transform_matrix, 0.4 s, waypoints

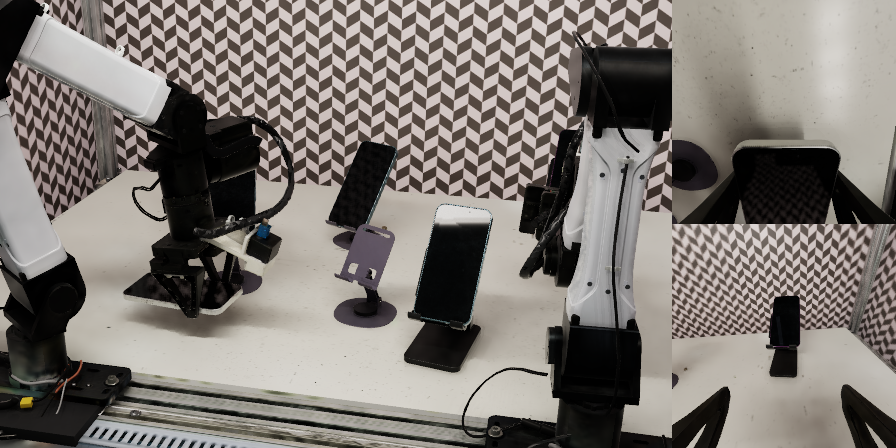R 378 -294 137, 100 -1 -9, -2 -100 -7, 98. L 168 165 51, 2 -12 -99, -99 17 -4, 71. Camera -780 -223 562, 90 21 -38, 22 -97 0
right matrix: 0.084 -0.018 0.996 0.378 -0.069 -0.998 -0.012 -0.294 0.994 -0.068 -0.086 0.137; gripper: 0.098
left matrix: -0.169 -0.986 0.017 0.168 -0.979 0.166 -0.121 0.165 0.116 -0.037 -0.993 0.051; gripper: 0.071

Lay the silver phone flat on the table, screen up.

right matrix: 0.084 -0.018 0.996 0.378 -0.069 -0.998 -0.012 -0.294 0.994 -0.068 -0.085 0.137
left matrix: -0.257 -0.966 -0.036 0.157 -0.959 0.259 -0.113 0.172 0.118 0.006 -0.993 0.044; gripper: 0.055
